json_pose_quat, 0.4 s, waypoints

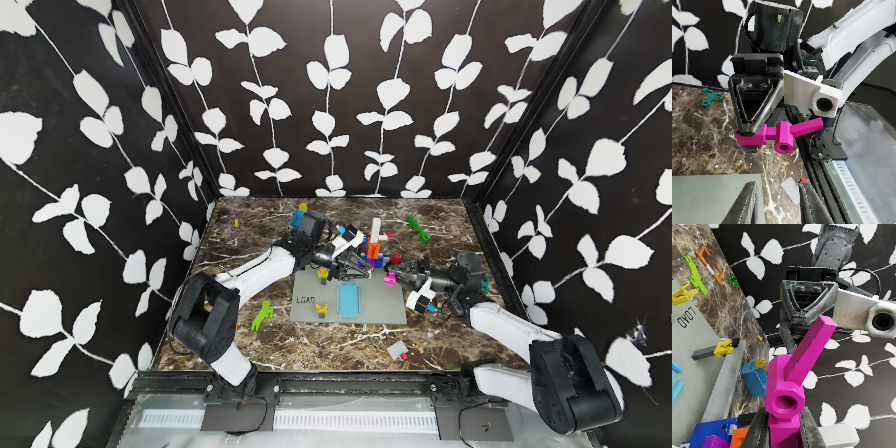R 248 -97 225, 21 98 -5, 32 -2 95, 15. L 237 -19 247, -28 -94 -18, -92 21 33, 26. Camera -124 59 883, 63 0 -77, 1 -100 1
{"right": {"position": [0.248, -0.097, 0.225], "rotation": [0.037, -0.189, -0.699, -0.689], "gripper": 0.015}, "left": {"position": [0.237, -0.019, 0.247], "rotation": [0.570, 0.556, -0.531, 0.289], "gripper": 0.026}}

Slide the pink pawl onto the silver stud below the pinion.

{"right": {"position": [0.248, -0.097, 0.224], "gripper": 0.000}, "left": {"position": [0.226, -0.059, 0.239], "rotation": [0.572, 0.553, -0.534, 0.287]}}
